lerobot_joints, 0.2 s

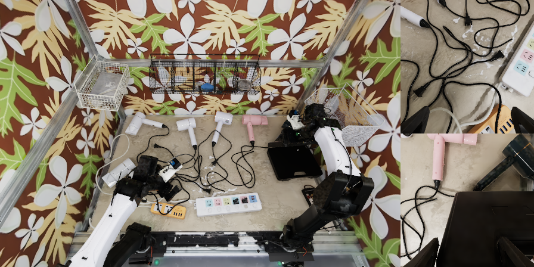R joints -12 97 93 -60 -7 -15, 403 -362 198, 44 4 -90, 8 -100 -1, 75. L joints -17 51 43 -48 21 26, 210 181 155, 39 -48 -78, -77 -64 1, 95. Camera -108 68 887, 62 -1 -78, -1 -100 0
{"right_j1.pos": -11.9, "right_j2.pos": 96.6, "right_j3.pos": 92.5, "right_j4.pos": -59.8, "right_j5.pos": -7.1, "right_j6.pos": -15.0, "right_grip.pos": 78, "left_j1.pos": -16.6, "left_j2.pos": 51.0, "left_j3.pos": 43.4, "left_j4.pos": -48.0, "left_j5.pos": 20.8, "left_j6.pos": 26.1, "left_grip.pos": 100}

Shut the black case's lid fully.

{"right_j1.pos": -15.9, "right_j2.pos": 79.7, "right_j3.pos": 65.7, "right_j4.pos": -38.8, "right_j5.pos": -12.0, "right_j6.pos": -16.6, "right_grip.pos": 76, "left_j1.pos": -16.6, "left_j2.pos": 51.0, "left_j3.pos": 43.4, "left_j4.pos": -48.0, "left_j5.pos": 20.8, "left_j6.pos": 26.1, "left_grip.pos": 100}
